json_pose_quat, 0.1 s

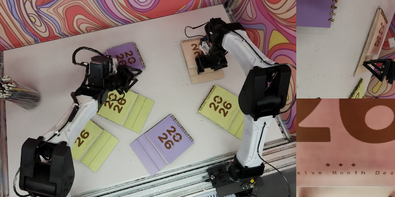R 427 -342 19, -9 0 -100, -5 -100 0, 70. L 450 -30 88, 27 -79 -55, 29 -48 83, 49. Camera 142 4 790, 28 -7 -96, -25 -97 0
{"right": {"position": [0.427, -0.342, 0.019], "rotation": [0.001, -0.999, 0.026, 0.045], "gripper": 0.070}, "left": {"position": [0.450, -0.030, 0.088], "rotation": [0.471, 0.858, 0.198, 0.049], "gripper": 0.049}}

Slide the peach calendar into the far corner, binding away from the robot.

{"right": {"position": [0.450, -0.345, 0.019], "rotation": [-0.005, -1.000, 0.026, -0.006]}, "left": {"position": [0.450, -0.030, 0.089], "rotation": [0.471, 0.858, 0.198, 0.048]}}
